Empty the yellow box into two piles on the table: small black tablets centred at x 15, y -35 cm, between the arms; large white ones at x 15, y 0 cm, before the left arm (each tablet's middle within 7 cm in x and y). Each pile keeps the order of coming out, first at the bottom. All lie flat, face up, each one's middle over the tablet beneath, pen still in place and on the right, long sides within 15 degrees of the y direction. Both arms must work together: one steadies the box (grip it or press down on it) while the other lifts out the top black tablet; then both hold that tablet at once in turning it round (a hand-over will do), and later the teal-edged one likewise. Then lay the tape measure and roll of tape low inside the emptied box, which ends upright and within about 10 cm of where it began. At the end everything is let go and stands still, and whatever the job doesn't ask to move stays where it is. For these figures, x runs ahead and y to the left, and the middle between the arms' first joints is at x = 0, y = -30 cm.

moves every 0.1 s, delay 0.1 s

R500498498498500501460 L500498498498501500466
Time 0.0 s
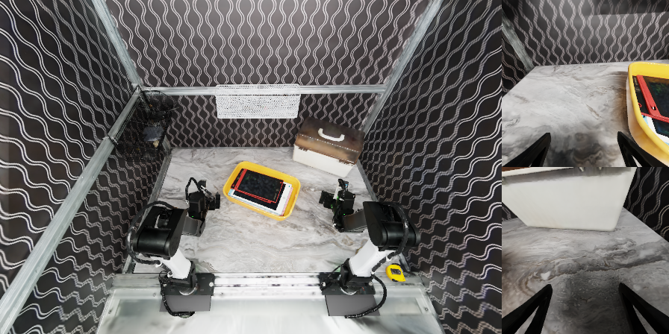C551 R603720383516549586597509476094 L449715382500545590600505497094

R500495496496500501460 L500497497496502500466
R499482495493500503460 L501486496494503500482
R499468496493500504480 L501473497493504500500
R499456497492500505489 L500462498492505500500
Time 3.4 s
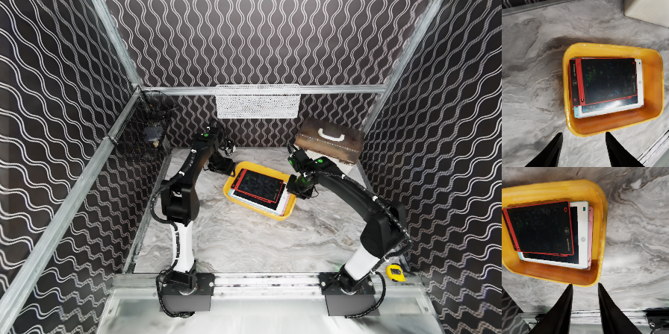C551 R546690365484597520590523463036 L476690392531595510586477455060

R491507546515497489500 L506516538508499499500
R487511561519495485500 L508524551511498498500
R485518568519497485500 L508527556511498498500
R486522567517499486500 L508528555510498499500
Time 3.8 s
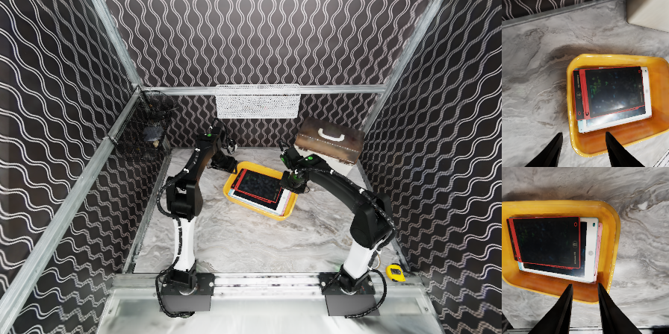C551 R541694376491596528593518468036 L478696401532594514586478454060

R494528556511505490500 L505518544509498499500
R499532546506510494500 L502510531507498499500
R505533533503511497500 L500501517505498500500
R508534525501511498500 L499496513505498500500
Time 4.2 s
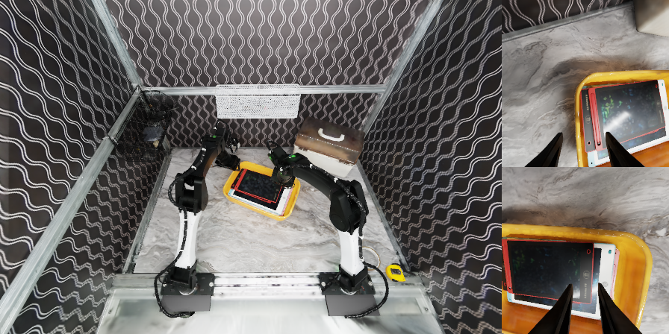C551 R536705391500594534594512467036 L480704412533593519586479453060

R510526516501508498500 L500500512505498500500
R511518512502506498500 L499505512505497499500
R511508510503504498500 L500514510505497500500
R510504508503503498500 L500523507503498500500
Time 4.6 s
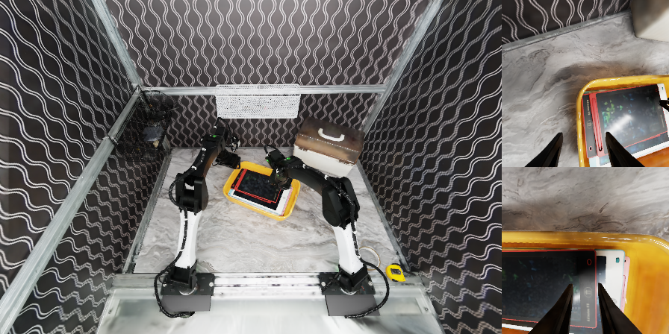C551 R536714393502595531592511462036 L481704414533592522586480452060

R511505506502503497500 L500524504502498500500
R512505505502503497500 L501519505504498500500
R512505505501503497500 L501515503503498500500
R512505504501503497500 L500511500502498500500
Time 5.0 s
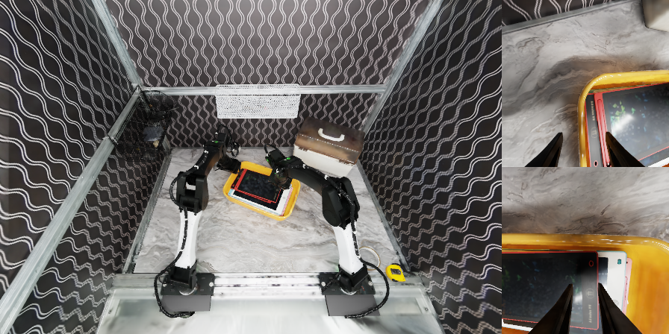C551 R536713394502595533592512462036 L481714413533592520586480453060

R511505503501502497500 L500501503503498500500
R508505501 L499497504503498500500
R503503500 L499494504503497500500
L499494504503497500500
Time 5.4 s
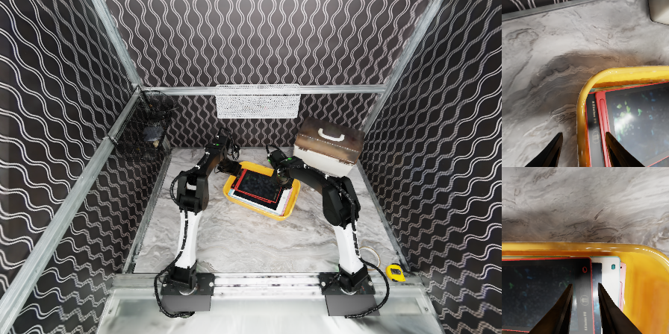C551 R539715395505594533591509460036 L481716413533592519586479453060

L498494504503498500500
L498495503503498500500
L498495502502498501500
L498494501
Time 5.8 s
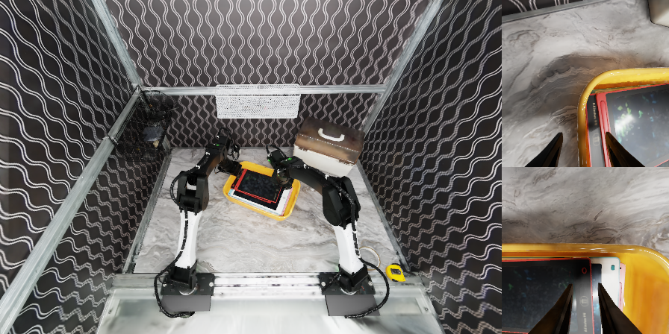C551 R539715395505594534591510460036 L481717413533592520586479453060

L498491503
L499490502
L500491502
L500494501
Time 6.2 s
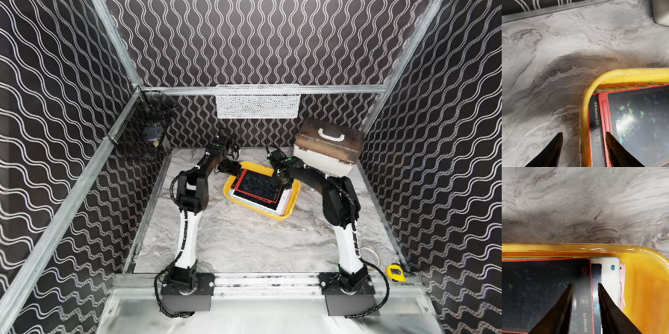C551 R539715395505594534591510460036 L481716414532592521587480454060

hold
hold
hold
hold
R498501501 L500501500500500500460
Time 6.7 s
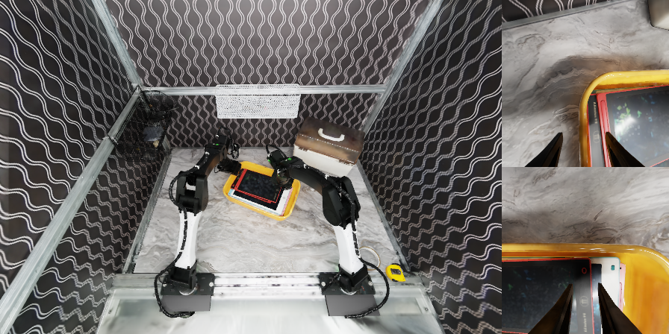C551 R539715395505594534591509460036 L481715414532592522587481454060

R495502502 L500501500500500500460
R496505502 L500501500500500500460
R497506503 L500501500500500500479
R498510503 L500501500500500500492
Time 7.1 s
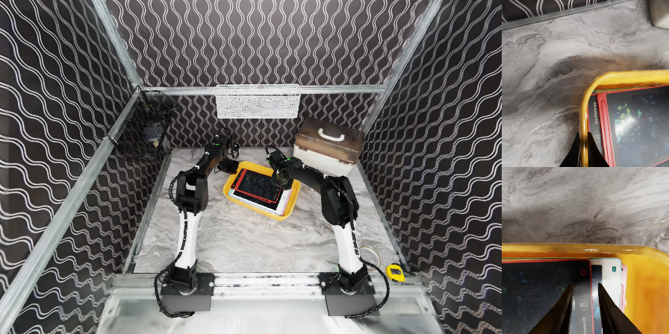C551 R539717395506594532591508460036 L481715414531592522587481454009

R498514503 L501501500500501499493
R499518501 L501501500500501499493
R500521499
R501520497
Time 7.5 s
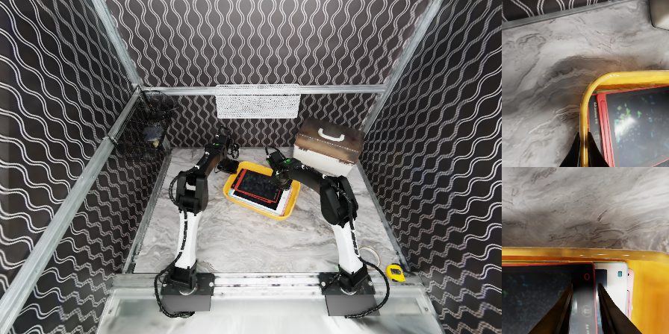C551 R538718397504593535591511460036 L481715414531592522587481455009

R503519494497501499500
R504519492496501498500
R505519490495500498500
R505519490495500498500
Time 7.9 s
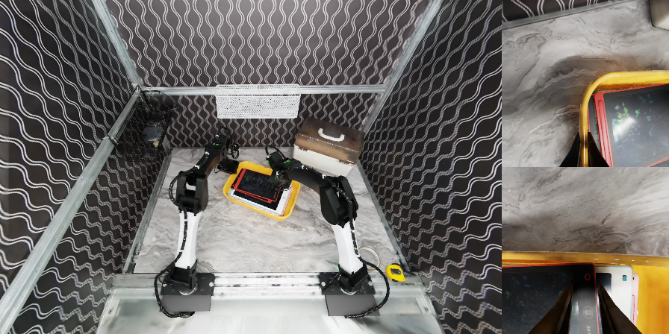C551 R537718399503593538591513460036 L481715414531592522587481455009

R505519490495500498500
R504519489494500498500
R505519489494500498500
R505519489494500498500
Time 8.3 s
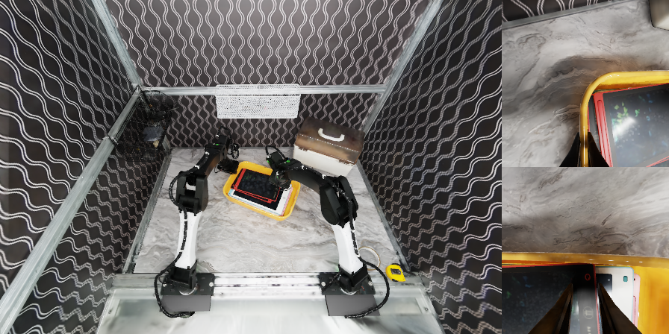C551 R537718399503592538591514460036 L481715414531592522587481455009

R505519489494500498500
R494515486491500498500
R484511484488500499500
R470509494491499502500 L503501499
R458507502495497506500 L505502498
R459511499497496510500 L507502497
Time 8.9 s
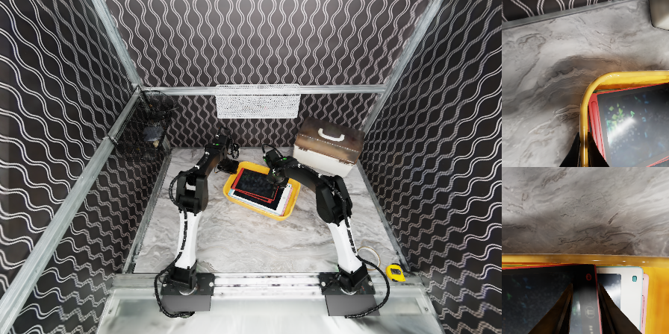C551 R534718400504593535590511459036 L481715414532592522587481455009

R457516498498495515500 L509502496
R459523491498495518500 L511503495
R461531486496494519500 L512503494
R457528488497494520500 L514503493
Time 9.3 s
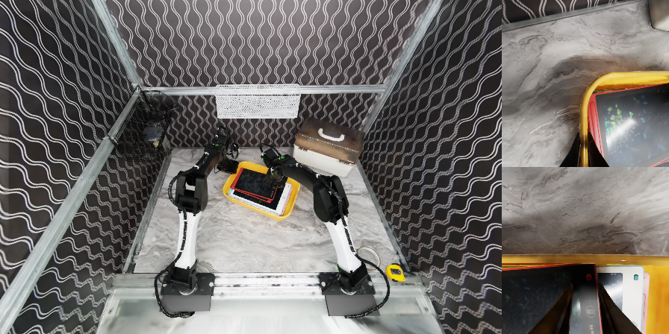C551 R533718401505594535590511458036 L480715414532592523587481455009

R453524490497492520500 L516504492
R442515496499490523500 L522505489
R430506502503488528500 L527506487
R425500505505487529500 L531507485
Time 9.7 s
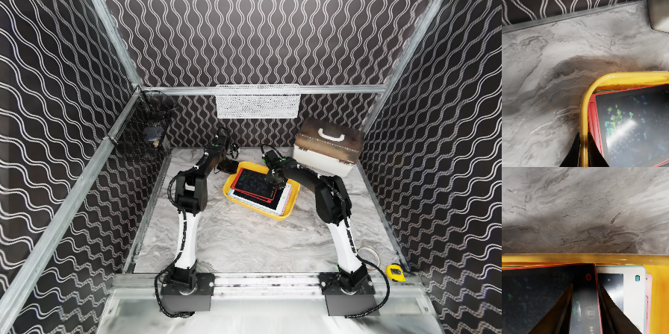C551 R533718401504593537590514458036 L480715414532591525587482455009

R421493507507487531500 L533508484497501500493
R420477513511487531500 L533508484496502500493
R419461519515487531500 L533507484496502499493
R415440527520487534500 L533507484495503499493
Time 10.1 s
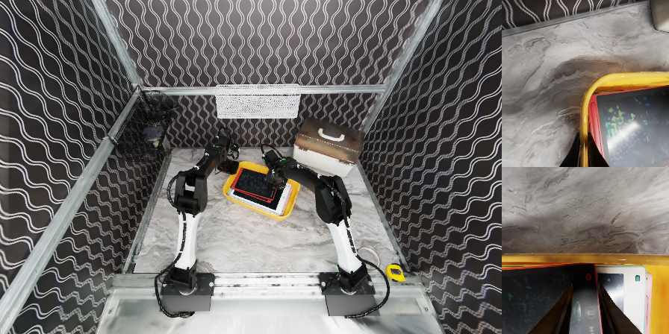C551 R533718401503593537590514458036 L480715414529592527588485456009

R410418534526487537500 L533507483495503498493
R408409535530486542500 L533507483495503498493
R409403535535485547500 L535507481494504497493
R413404529536485550500 L537507478493506495493
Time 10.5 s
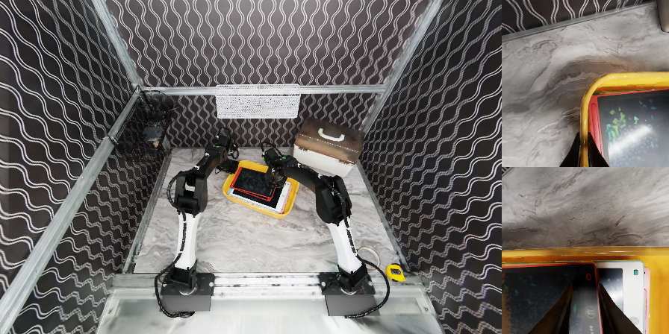C551 R531716402500592539589517459036 L479715416526592530590488458009

R417399526538485553500 L539507476492507494493
R422398524537486552500 L539507476492507494493
R428399524537486552500 L538507477492507494493
R433402523537487551500 L537506477492507494493
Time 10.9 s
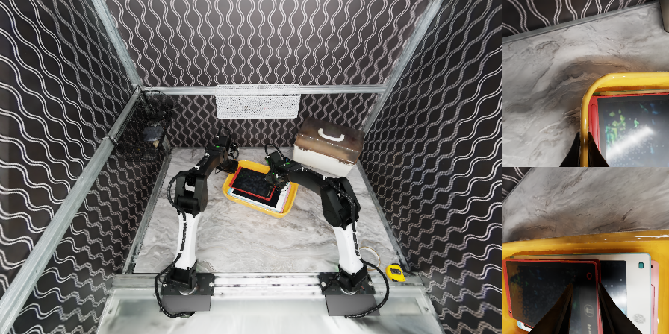C551 R530715400489588545587531461036 L479715416525592531591489459009

R439404522536488550500 L535506478492507494493
R443405520536489549500 L534506479492507494493
R448406519535490548500 L532505479492507494493
R454412516532490547500 L529505481492507494493
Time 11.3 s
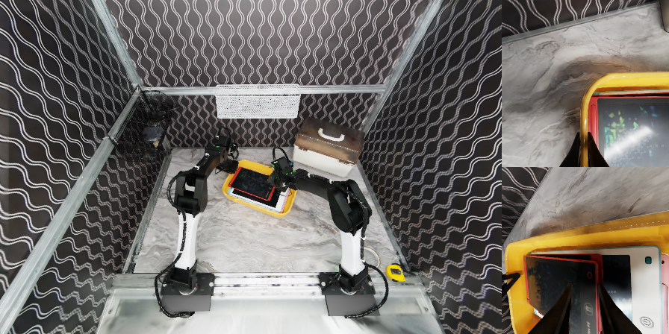C551 R529714398475581554579549463036 L479715416525592531591489459009

R459420511528488546500 L525504483492507494493
R461428506519482545500 L521503484492507494493
R463435500511476543500 L517502486492507494493
R462437501505468543500 L513501488492507494493
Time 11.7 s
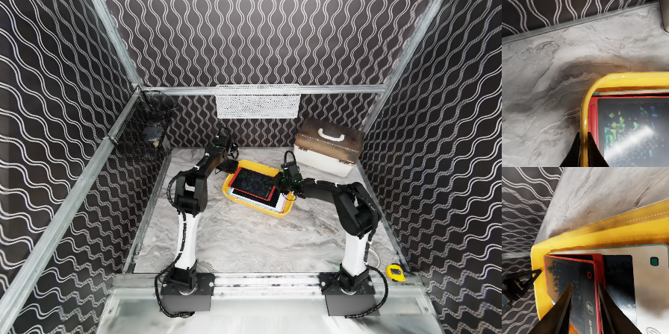C551 R530713398458569558564568465036 L478715416525592531590489459009

R461439501503463543500 L510500490492507494493
R465452512503465538500 L510500490493506494493
R473471521503470532500 L510500490493505495493
R482482512503478522500 L509500490494503495493
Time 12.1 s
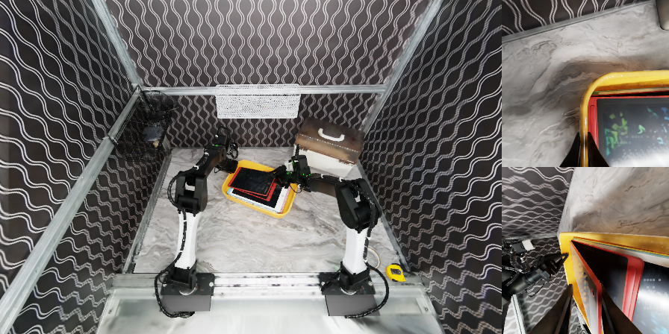C551 R522705403422548540542588476036 L479715416527592528589487455009

R489483502503486514500 L509500490494503495493
R491475497505490510500 L508500490494502496493
R491470499507493508500 L508500491494502496493
R492472501508494507500 L507500491494501496493
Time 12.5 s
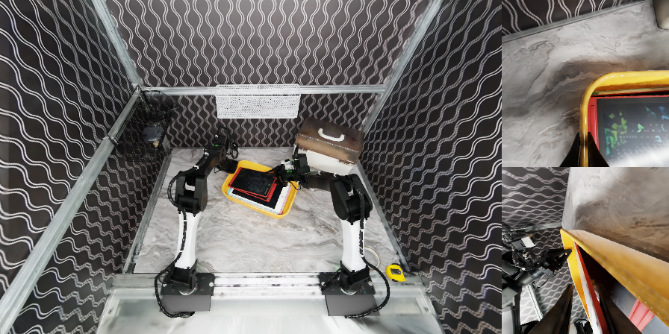C551 R522708404416544532537590476036 L479715416528592528588487454009

R493474502508495506500 L507500491494501496493
R495476502507496505500 L507500491495501496493
R497481502505498503500 L506500492495501497493
R499487501503499502500 L505500493496500498493
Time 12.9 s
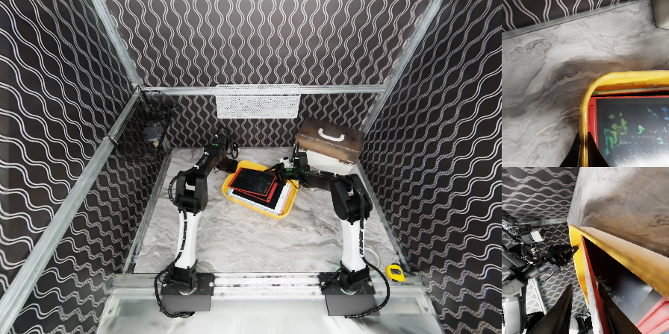C551 R520704404413538530534592481036 L479715415530592525587484454009

R500492500 L504500495497500498493
R501493501 L502500497
R501494501
R501495501
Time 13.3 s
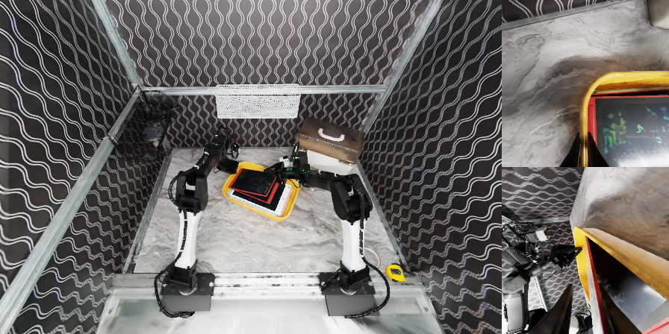C551 R520703404412537530533593483036 L480715414532592522586481454009

R501497501
hold
L499500502
L499500502
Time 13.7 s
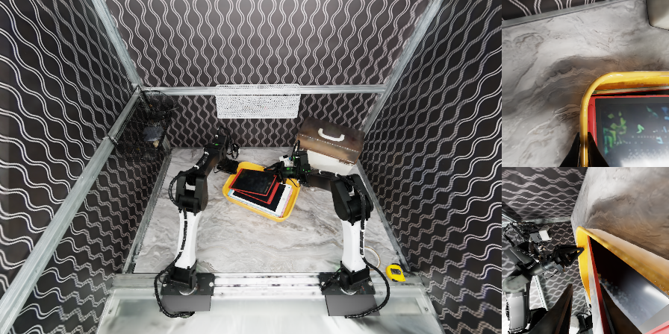C551 R520701404412536530532593483036 L481715413533592521586480454009

L499500502
L500500502
L499500502
L499500502
L499500502
L500500502
L499500502
L499500502
R501500500500501500465 L500501501
R500500499500500500465 L500503500
R503496497500500501485 L500503500
R504490495502498502500 L500503500
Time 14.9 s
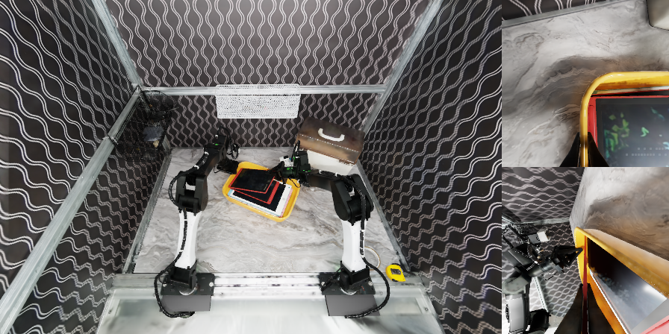C551 R520702404412537530533593481005 L481715413533592521586480454009

R516479488503498505500 L500503500
R527471480503497508500 L500503500
R540462474504498510496 L500503500
R546453474505499512496 L500502500
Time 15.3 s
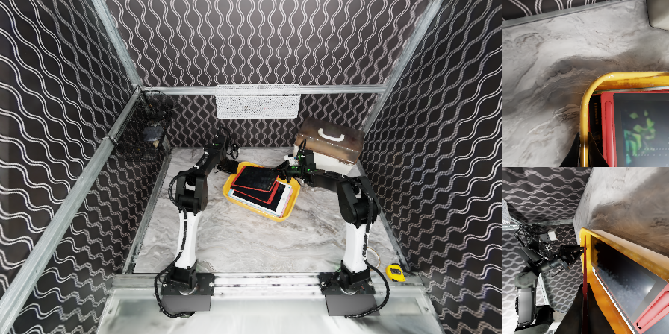C551 R527696402412534533530594483005 L481715413533592522586480454009

R549449474507508512496 L500502500
R551448474507516512496 L500502500
R546459471507527510496 L499502500
R544467473507535509496 L499502499
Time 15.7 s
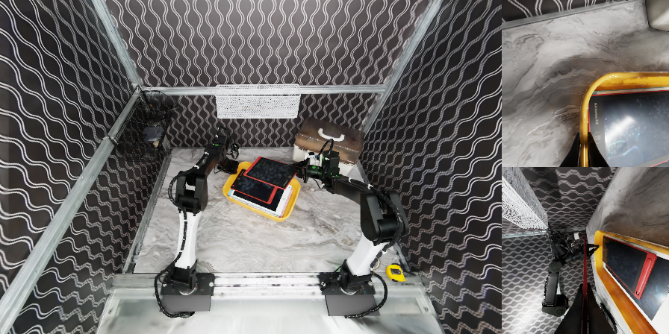C551 R545679395415523548519597486005 L481715414533592522586480454009

R527483478506538507496 L498502499
R513494484505538505496 L498502499
R496503489504535504496 L498502499
R488509489503532504496 L498502499
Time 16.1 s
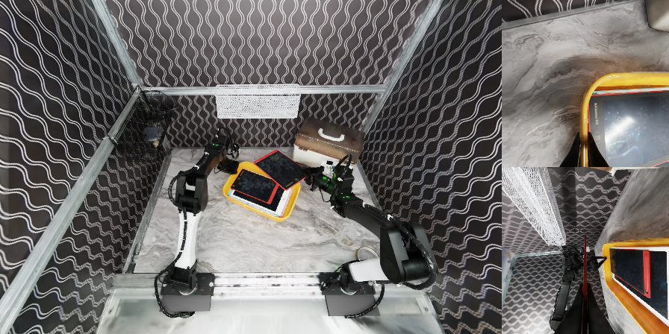C551 R552672385435516575510599487005 L481715414533592522586480454009

R489509490503532503496 L498502499
R493506490504533503496 L498502499
R494503489505533503496 L498502499
R495502487506533504496 L498502499
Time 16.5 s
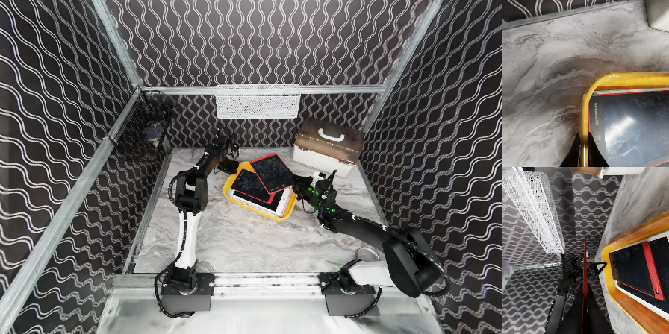C551 R542675379454516588507599486005 L481715414533592522586480454009

R492504487505530504496 L498502499
R489510486503528503496 L499502499
R487515489501520501496 L498502499
R484510492501512501496 L498502499
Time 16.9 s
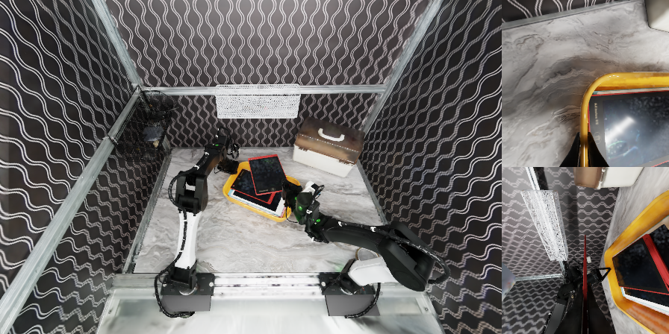C551 R535676373474512596504599489005 L481715414533592523586480454009

R492501498502508502496 L499502499
R497499500502505503496 L499502499
R499500501502504502496 L499501499
R498503500501502502496 L498502499
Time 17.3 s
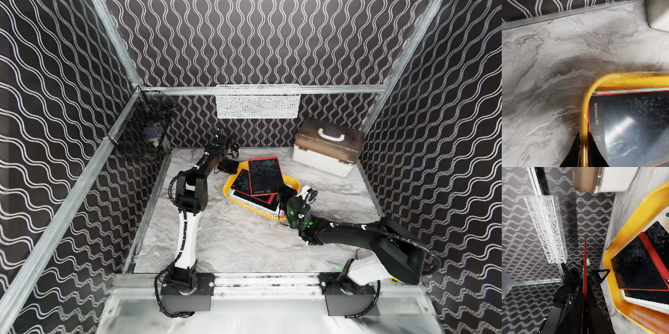C551 R532677371481512597504599489005 L481715414533592523586480454009

R496504500 L499502499
R495504500 L499502499
R496504500 L499502499
R497503500 L499502499
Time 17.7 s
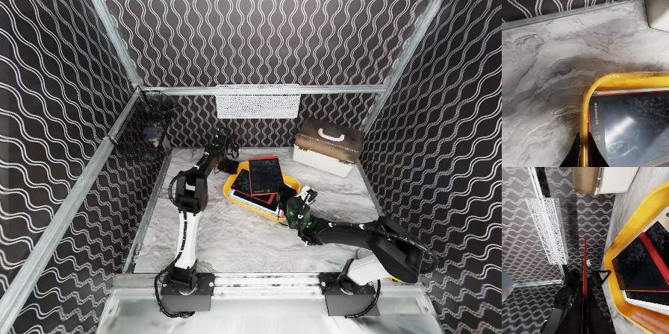C551 R532677372482511598502599490005 L481715414533592523586480454009

L499502499
L499501499
L499501499
L498502499
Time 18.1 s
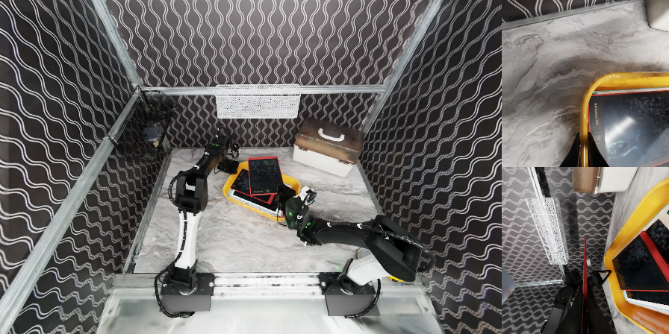C551 R532677372482510598501600490005 L481715414533592523586480454009

L499502499
L499501499
L498502497499501501540
L498502495498501502540
L495492495497501502540
L488478501498500501534
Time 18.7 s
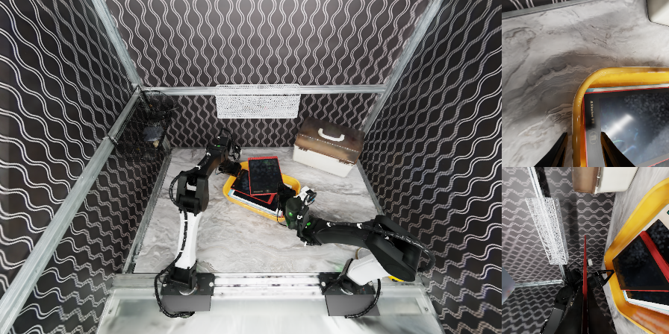C551 R532677372482510598501599490005 L484717410533593518585479453052

L483462511503498498528
L481452518507496496512
L478455515510491491500
L477455511512486487500
